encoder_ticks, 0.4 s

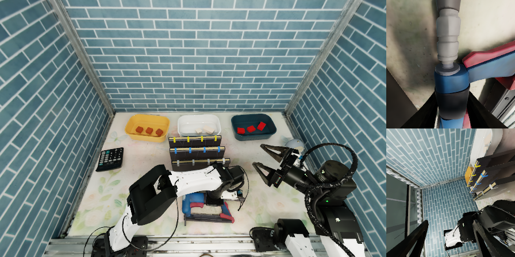R joints -4 24 37 -21 -47 97, 199 -194 320, 72 69 -10, -22 9 -97, 81. L joints -66 124 91 -58 -2 27, 166 -60 24, 3 3 -100, -100 5 -3, 47. Camera -74 39 800, 64 -3 -77, -5 -100 1
2003,2316,2466,1811,1511,3148,81,1296,3457,3088,1386,2024,2350,47

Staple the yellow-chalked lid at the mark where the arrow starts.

2003,2316,2466,1811,1511,3148,82,1293,3365,3122,1279,2013,2372,2
